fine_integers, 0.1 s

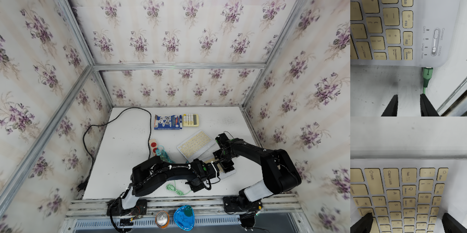R 217 -238 19, -1 1 -100, -94 -35 1, 90. L 108 -49 27, 8 2 -100, -93 -35 -8, 26. Camera -131 71 892, 65 -3 -76, -3 -100 1
21677,-23750,1939,25804,-17912,-234,9000,10752,-4891,2738,-25316,17552,-859,2605

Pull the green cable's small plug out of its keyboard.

21293,-23918,1048,25833,-17860,-207,9000,10446,-7910,3309,-26173,18205,-1649,2600
